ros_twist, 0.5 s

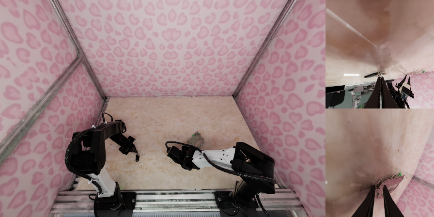R 255 -87 19, 63 -19 -75, 73 -18 66, 18. L 249 235 26, -18 -50 -84, 80 -58 17, 3. Camera -49 60 800, 64 0 -77, -1 -100 -1

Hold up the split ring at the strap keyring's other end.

right_twist: {linear: {x: 0.006, y: -0.002, z: 0.005}, angular: {x: 0.00, y: 0.00, z: 0.00}}
right_gripper: {position: 0.017}
left_twist: {linear: {x: 0.002, y: 0.002, z: 0.002}, angular: {x: 0.01, y: 0.00, z: 0.00}}
left_gripper: {position: 0.000}
